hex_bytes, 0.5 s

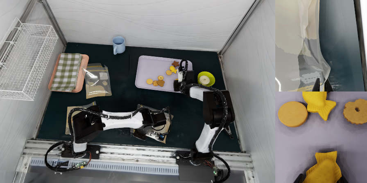R 283 944 559, -8 77 63, 99 1 12, 42. L 41 918 226, -2 100 0, -39 -1 -92, 5. Camera 961, 2 88 47, 100 -2 0

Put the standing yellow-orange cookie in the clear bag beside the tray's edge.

88C8027377FD7E77FFA407D378F741800800800FFF
